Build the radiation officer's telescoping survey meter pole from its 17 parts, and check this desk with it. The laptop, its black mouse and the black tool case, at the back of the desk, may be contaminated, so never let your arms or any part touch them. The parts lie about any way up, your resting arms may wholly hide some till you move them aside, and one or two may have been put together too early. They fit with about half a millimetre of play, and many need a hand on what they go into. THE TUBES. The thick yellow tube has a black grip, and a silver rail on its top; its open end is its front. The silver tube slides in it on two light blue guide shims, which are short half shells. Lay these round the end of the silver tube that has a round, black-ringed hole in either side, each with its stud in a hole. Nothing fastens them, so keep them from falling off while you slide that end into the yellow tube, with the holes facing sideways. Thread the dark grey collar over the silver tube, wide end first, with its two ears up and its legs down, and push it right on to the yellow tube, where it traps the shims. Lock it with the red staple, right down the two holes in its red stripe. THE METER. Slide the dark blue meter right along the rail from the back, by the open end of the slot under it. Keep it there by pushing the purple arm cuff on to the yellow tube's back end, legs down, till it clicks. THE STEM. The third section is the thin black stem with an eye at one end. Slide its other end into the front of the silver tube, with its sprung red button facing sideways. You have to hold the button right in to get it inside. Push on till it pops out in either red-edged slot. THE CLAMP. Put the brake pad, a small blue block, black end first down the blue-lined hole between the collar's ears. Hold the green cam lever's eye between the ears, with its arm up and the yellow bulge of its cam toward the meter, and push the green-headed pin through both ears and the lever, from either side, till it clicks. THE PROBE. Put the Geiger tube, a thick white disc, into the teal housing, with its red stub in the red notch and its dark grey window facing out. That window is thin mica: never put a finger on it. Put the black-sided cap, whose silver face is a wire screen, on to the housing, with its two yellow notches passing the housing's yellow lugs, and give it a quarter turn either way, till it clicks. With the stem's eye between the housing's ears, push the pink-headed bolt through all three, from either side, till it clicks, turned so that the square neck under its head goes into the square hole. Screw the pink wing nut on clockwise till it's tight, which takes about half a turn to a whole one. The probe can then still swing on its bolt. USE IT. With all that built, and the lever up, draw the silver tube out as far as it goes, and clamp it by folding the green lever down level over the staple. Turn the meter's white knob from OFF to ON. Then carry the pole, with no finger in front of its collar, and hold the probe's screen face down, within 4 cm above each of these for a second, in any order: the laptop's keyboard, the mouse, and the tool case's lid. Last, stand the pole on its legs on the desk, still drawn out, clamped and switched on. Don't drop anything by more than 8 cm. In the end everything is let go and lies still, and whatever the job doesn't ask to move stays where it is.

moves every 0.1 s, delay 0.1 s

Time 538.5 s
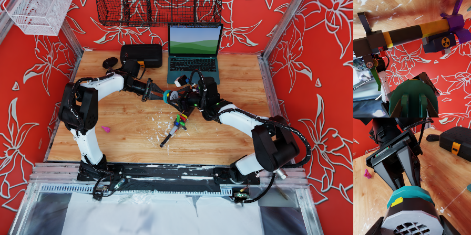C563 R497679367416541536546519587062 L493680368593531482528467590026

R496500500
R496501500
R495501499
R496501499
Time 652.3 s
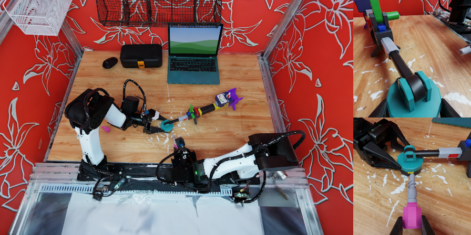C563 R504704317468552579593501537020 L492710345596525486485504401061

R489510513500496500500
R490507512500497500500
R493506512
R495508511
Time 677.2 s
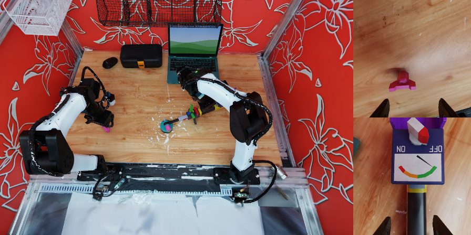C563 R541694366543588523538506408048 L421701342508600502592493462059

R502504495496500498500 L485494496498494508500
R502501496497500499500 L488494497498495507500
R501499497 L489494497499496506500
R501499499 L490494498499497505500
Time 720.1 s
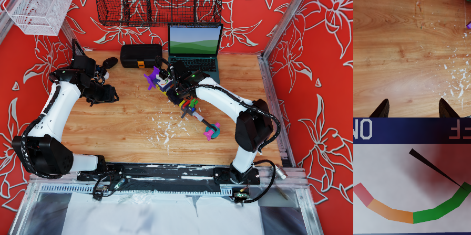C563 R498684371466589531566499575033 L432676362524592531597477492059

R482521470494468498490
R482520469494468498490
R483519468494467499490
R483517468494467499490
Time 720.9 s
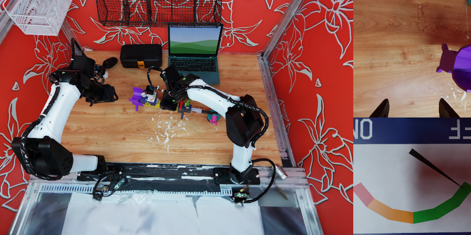C563 R487692364457590512516494599033 L431676362522592533597479492059

R493520460490468499490
R496521461490472498490
R498520463489476498490
R501518466488483498490
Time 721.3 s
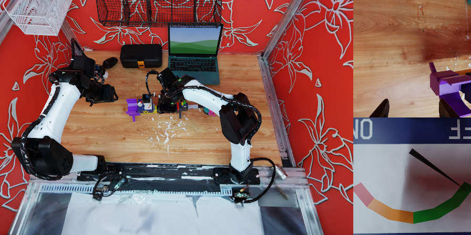C563 R483697361456590503490492599033 L431676362522592533597479492059

R503515469488488499490
R504514472488492499490
R504515472487494499490
R505518472487495499490
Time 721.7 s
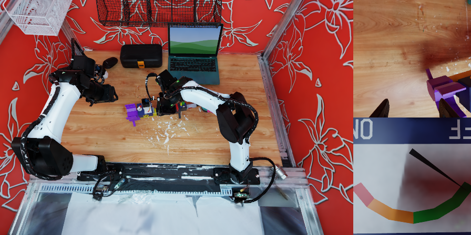C563 R482699360456590500481491598033 L431676362522592533597479492059

R506521471486495498490
R507522470485496497490
R508520469485496497490
R508518469485496497490
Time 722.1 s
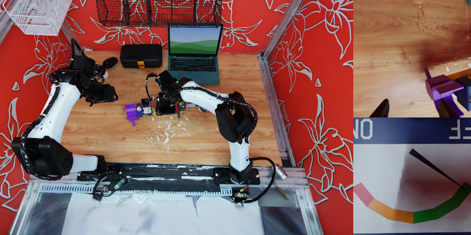C563 R481700361456590501481490598033 L431676362522592533597479493059

R508516469485496497490
R508515469485496497490
R508515469485496497490
R508514471486496497490
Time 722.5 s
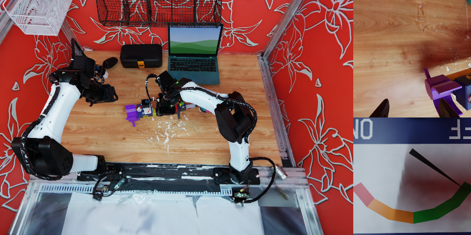C563 R481701360456590499480491598033 L431676362522592533597479493059

R508511475488497497490
R506506482491498498490
R504501490495499499490
R502499496
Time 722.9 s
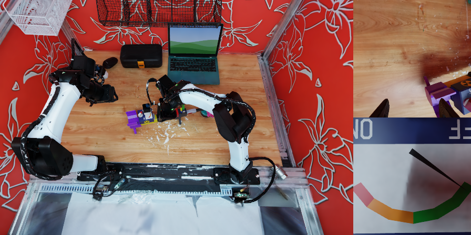C563 R483705354458590489478501597033 L431676362522592532597479493059

R501499498
hold
hold
hold
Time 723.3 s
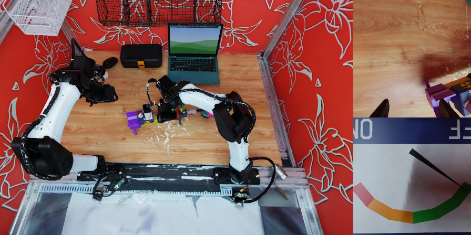C563 R483705353458590488477503597033 L431676362523592532597479493059

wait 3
R500502501
R500505500
R500506501
R498508501
R496508502
R496508503
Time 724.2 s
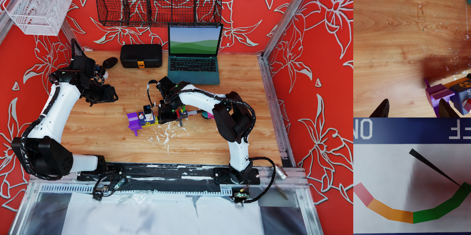C563 R484706352458590487477504597033 L431676362523592532597479493059

R496507503
R497506503
R497505503
R497505503
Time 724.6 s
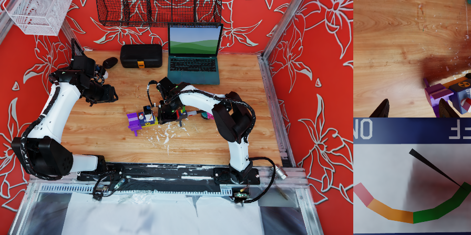C563 R483707352458590487477503597033 L431676362523592532597479493059

R497505502
R497505502
R498505502
R499503501
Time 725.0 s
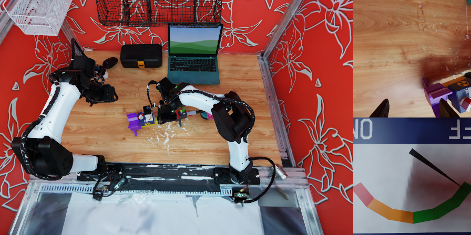C563 R483708352458590487477503597033 L431676362523592532597479493059

R499502501
hold
hold
hold
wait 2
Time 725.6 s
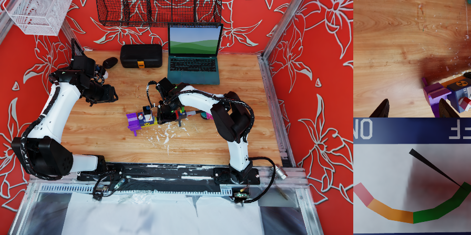C563 R482708353457590488477502597033 L431676362523592532597479493059

hold
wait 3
R501501501500501500514
R501501501500501500513
R502501501500501500510
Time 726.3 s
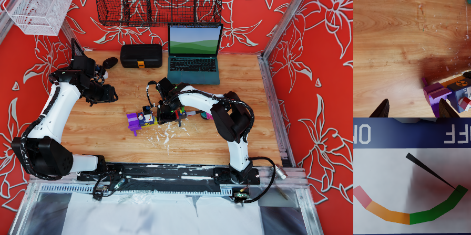C563 R481707353456589489477501597040 L431676362523592532597479493059

R507504497498500497500
R508504497498500497500
R508504497498500497500
R511491497498500497500
R514479497498500497500
R515466499
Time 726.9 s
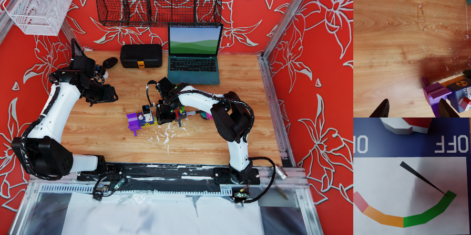C563 R482707353456589488477502597045 L431676362523592532597479493059

R515453504
R511461506
R509475502
R507491498
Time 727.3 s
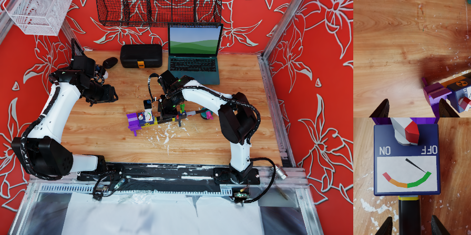C563 R484697354456589489478502598045 L431676362523592532597479493059

R505497498
R503496500
R503496500
R502495501
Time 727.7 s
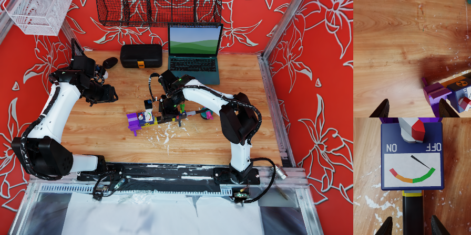C563 R485697353457589487478503597045 L431676362523592532597479493059

R501495502
R500495502
R499497502
hold
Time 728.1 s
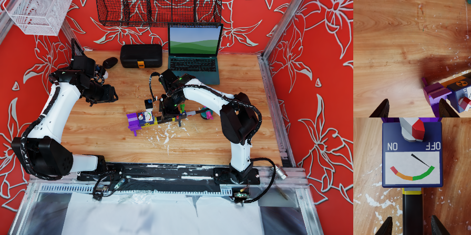C563 R486696353457589487477503597045 L431676362523592532597479493059

hold
hold
R508487503500505500500 L505502499500505501521
R517475506500510499500 L510503497501510502521
R523466508500513499500 L514504495501514503511
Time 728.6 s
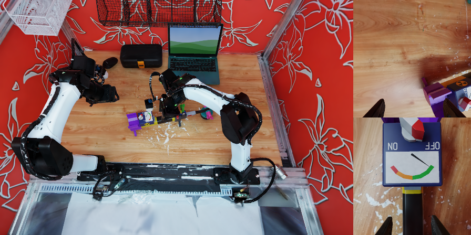C563 R487695353457589487478503598045 L432676362523592532597479492074

R527462510500516498500 L516504494501517503500
R529466509498518496500 L517503495502519503500
R530475507497517495500 L516503495502518503500
R534480508496519494500 L518505494502520504500
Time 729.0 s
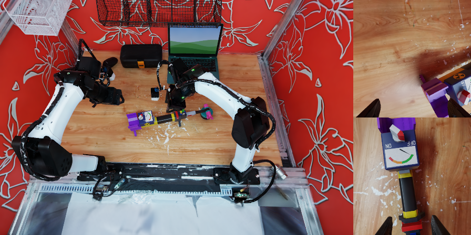C563 R494681357453588495492501600045 L436677360525592529595481477080

R538483509496521493500 L519506493501522504500
R531488508497519494500 L515505495501518504500
R533490509498520494500 L516505495501519504500
R536493510497522494500 L518506493501522504500
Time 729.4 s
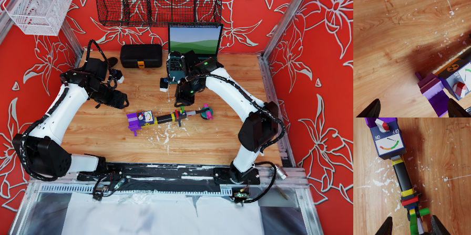C563 R504674359455589501509503600045 L442678358527593526590485460080

R542498513497525494500 L522507492502525505500
R545503515497527494500 L523507491502526505500
R545514514497527494500 L523507491502526505500
R544525513496526494500 L521508492501526506500
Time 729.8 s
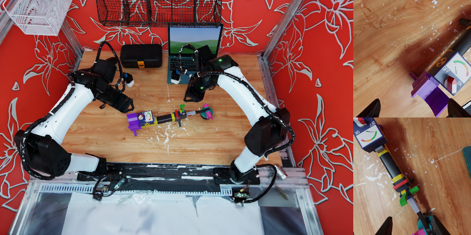C563 R516669362458590511532504595045 L449680355529593521579489440080

R530524510497520495500 L514506495501519505500
R527526513499519495500 L513505496501518504500
R527528515500519496500 L514502496502518504500
R527527514500518496500 L513501496502517504500
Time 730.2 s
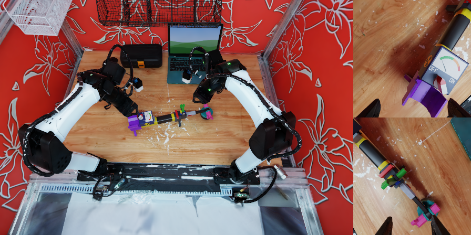C563 R527675363464592514550506587045 L454682353530594515566492425080

R520521512498521497483 L516501496503519504500
R508514509496523498483 L518500497504521505500
R503512506494525499490 L521500497504524505500
R503513504492528499500 L522501497504526506500
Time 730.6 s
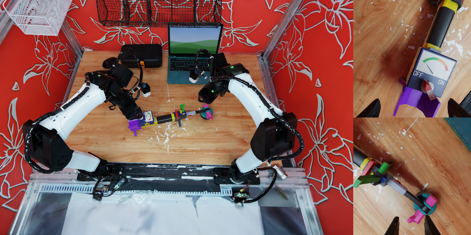C563 R533679365468593518565508575028 L460684350529595510550494414080

R503514503490529499500 L520501497504526506500
R502516501489529499500 L520501496504526506500
R502517501489529499500 L513499499504519504500
R502518500488529499500 L505498501503511503500
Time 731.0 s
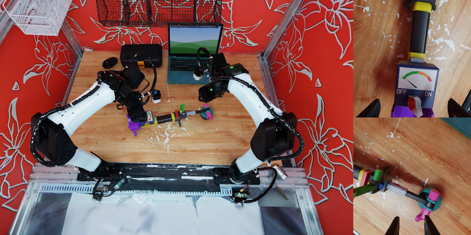C563 R533680364470594519582515555028 L467685348528596505527497404080

R502519500487529499500 L500497503503505502500
R502520500486529498500 L499496503502503502500
R502519500487529498500 L499496503502502502500
R501517501487529498500 L499496503502502502500
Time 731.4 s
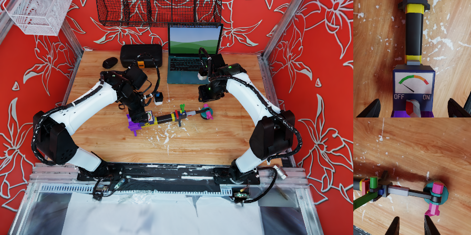C563 R533682363472595516593522530028 L468686347527596504522498402080

R501515500488529498500 L499497503
R501515501488529498500
R501516500488529498500
R502517500488529498500
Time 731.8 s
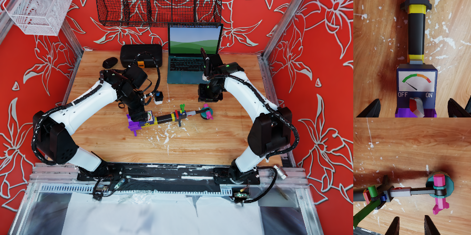C563 R533684362474596512596526502028 L468685348526596506521500402080

R502517500488529498500
R501516500487529498500
R501516500487529498500
R502516500487529498500
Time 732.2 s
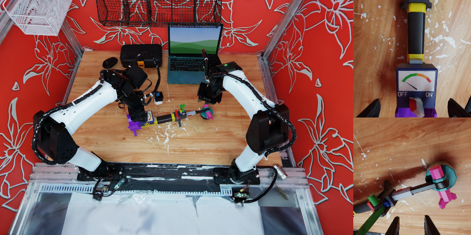C563 R532685361475596509593527474028 L467685348525597505520500402080

R502517499487529498500
R502516499487529498500
R502516499487528498500
R502516499487528498500
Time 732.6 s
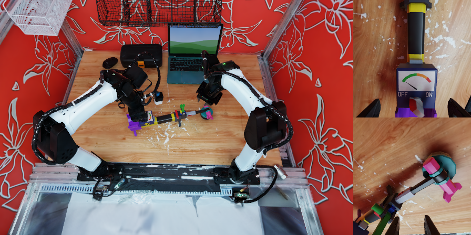C563 R531686361475597505582524448028 L467685348525597505520500402080

R502516499487529498500
R503517499486529498500
R504517499486530498500
R505517499486530498500
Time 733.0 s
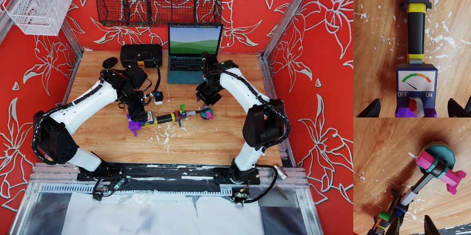C563 R530688361473596502566520427028 L467685348525597505520500402080

R505517498486530498500
R505517498486529498500
R505518498486529498500
R504519497485529498500
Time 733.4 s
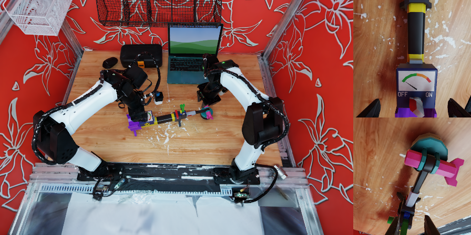C563 R529689361471596500543514411028 L467685348525597505520500402080

R504518497488522497500
R504517497491514497500
R505516497493508496500
R505516497494505496500
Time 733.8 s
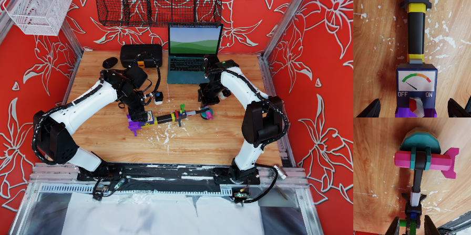C563 R528689361469595499526508404028 L467685348525597505520500402080

R505516497494503495500
R506516497495503495500
R506514497496502495500
R505509497497501497500
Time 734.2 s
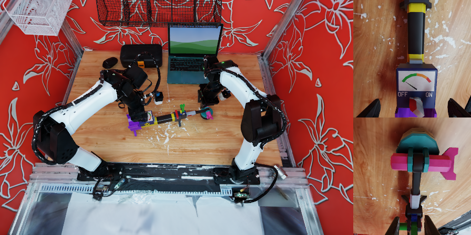C563 R529691361469595497523504403028 L467685348525597505520500402080

R504505498
R502503499
R502502499
R501501499
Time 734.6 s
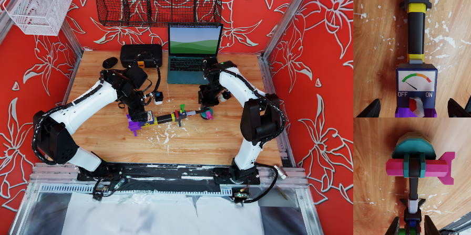C563 R529692361471596496523502403028 L467685348525597505520500402080

hold
hold
R498511498 L504510500
R497520498500500499500 L507518500
R495524499 L508525499500501500500
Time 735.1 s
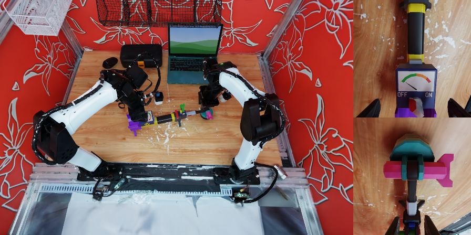C563 R530694360472596494523501403028 L468685348526596506520501402080

R493516504 L505524499
R493512507503500501500 L502521500
R492510506503500501500 L502517501
R492511504 L501517500
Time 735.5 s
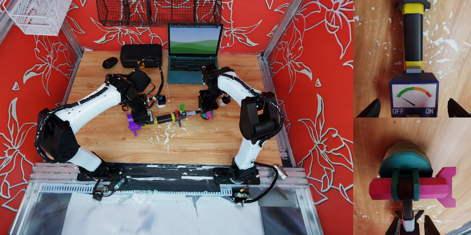C563 R530701359473596493521499402028 L470690348526596505518501402080

R492511503 L500517499
R493507503 L499514499
R493506503503499501500 L498514498
R494506503503499501500 L498514498
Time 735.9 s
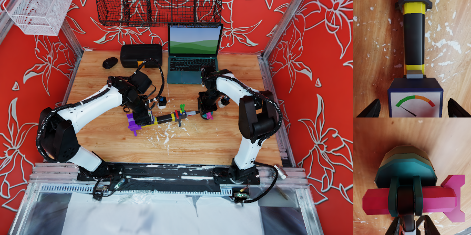C563 R530704359473596493521499402028 L471693349526596506518501402080

R494507503 L498516497
R493506503 L498516497
R493504503 L498513497
R494502503 L497510497
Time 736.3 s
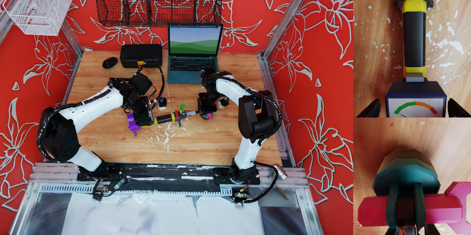C563 R530706360473596494520500402028 L471695349527596506518501402080

R494500502 L497508497
R494500502 L497509497
R494500501 L496509496
R494500501 L496509496
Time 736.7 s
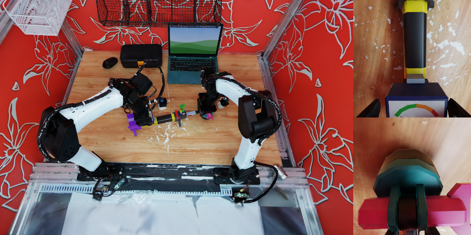C563 R530706360473596495520500402028 L471696349527596506518501402080

R495500501 L497507497
R497500501 L499503499
hold
hold
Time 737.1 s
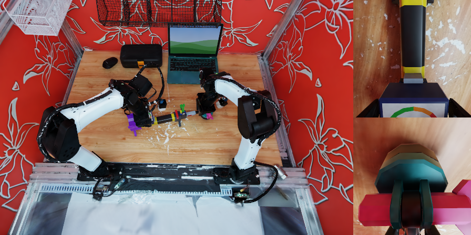C563 R528706360472596495521501402028 L470697348526596505519500402080

hold
hold
R500500500500500500480 L499500500500500500474
R500500500500500500480 L499500500500500500474
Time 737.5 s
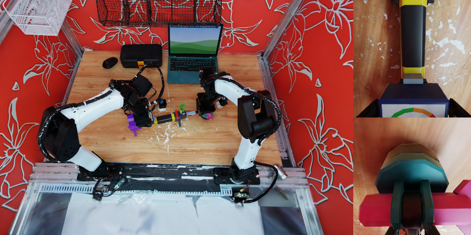C563 R528707360472596495521502402023 L470697348526596505519500402074

R500500500500500500491 L499500500500500500486
L499500500500500500495
L499500500500500500495
L499500500500500500495
R500499500500500500504 L499500500500500500505
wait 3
R503494501 L500494499
R507488502 L500488499
R520488506 L500488500
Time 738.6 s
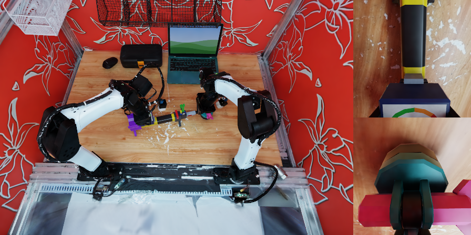C563 R528707360472596495521501402012 L470697348526596505519500402060

R532488509 L500488501
R542490512 L501488501
R545489514 L501489501
R542489515502498501500 L501489501
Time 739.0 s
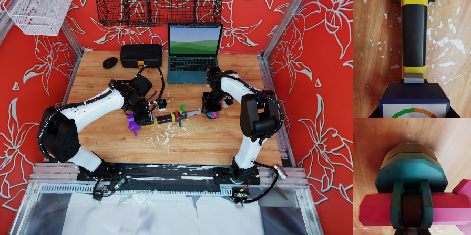C563 R537706361473596493520499402012 L470697348525597505519500402060

R537490515503498501500 L501489502
R529491513503498501500 L502490502
R525492511503498500500 L502493502
R522492510503498499500 L502495502
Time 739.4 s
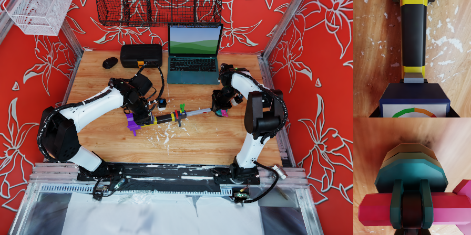C563 R548705364472596494521499402012 L470696347525597504519499402060

R518492509503499499500 L503496503
R518493509503500498500 L503496503502500498500
R516493509503500497500 L503496503502500498500
R516493509503500497500 L503497503
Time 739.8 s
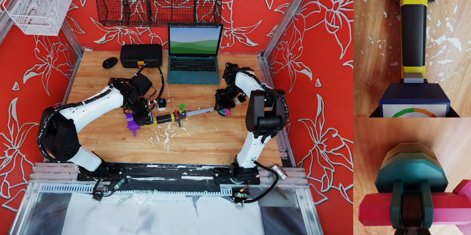C563 R552705365472596494521500402012 L470695347524597504519499402060

R517493509503500497500 L503497503
R518494509503501496490 L503497503
R519494509503501496504 L502497502
R517494509503501496500 L502497502
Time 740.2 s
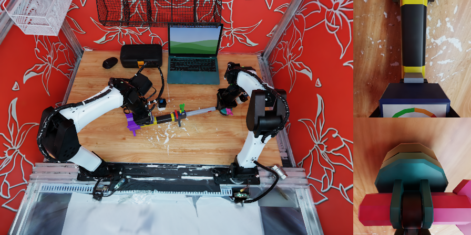C563 R554705365473596494521500402012 L470695347524597504519499402060

R516494509503500496500 L502497501
R514494508503500496500 L501498501
R513495507503501496500 L501498500
R513495507503501496500
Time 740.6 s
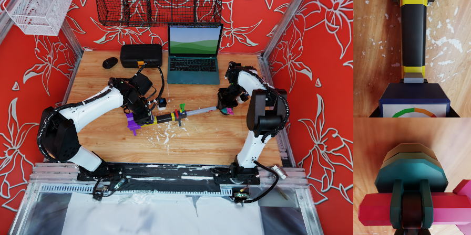C563 R555705366473596495522501402012 L470695348525597505519500402060

R513495507503501496500
R513496506503501496500
R511497505502500496500
R509499503502500496500 L498500498
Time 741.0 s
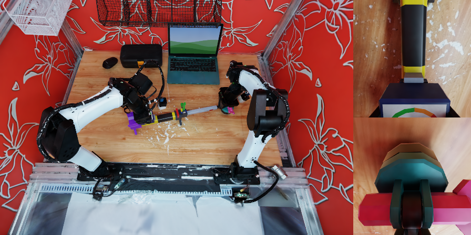C563 R556704367473596495521501402012 L471695348526596506519501402060

R508499504502500496490 L498500497
R507500504502501496490 L498500498
R507500504502501496504 L498500498
R506500504502501496500 L498500498
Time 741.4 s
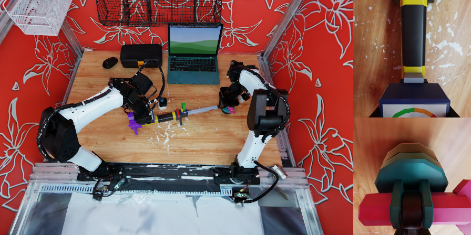C563 R556704366473596495521501402012 L471695348527596506519501402060

R506500503502500496500 L497500498
R506500502501500497490 L497500498
R506500502501500497490 L497500498
R505500502501500497504 L497500498
